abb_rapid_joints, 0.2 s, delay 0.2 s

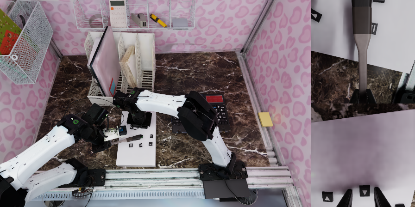R joints 58 122 96 -64 0 68, 215 44 54, -1 0 -100, -17 -99 0, 29. L joints -35 58 39 -60 10 43, 125 178 91, 3 -25 -97, -98 -20 2, 10. Camera -137 -27 875, 50 0 -87, -4 -100 -2
T_ROB_R: MoveAbsJ [57.9,122.4,96.3,-63.7,-0.1,68.0], vmax, fine, tool0;
T_ROB_R: g_MoveTo 28.7;
T_ROB_L: MoveAbsJ [-34.8,57.8,38.7,-60.2,10.5,42.6], vmax, fine, tool0;
T_ROB_L: g_MoveTo 9.7;

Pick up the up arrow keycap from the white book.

T_ROB_R: MoveAbsJ [57.8,122.7,95.8,-63.6,-0.1,67.4], vmax, fine, tool0;
T_ROB_R: g_MoveTo 30.0;
T_ROB_L: g_MoveTo 0.0;
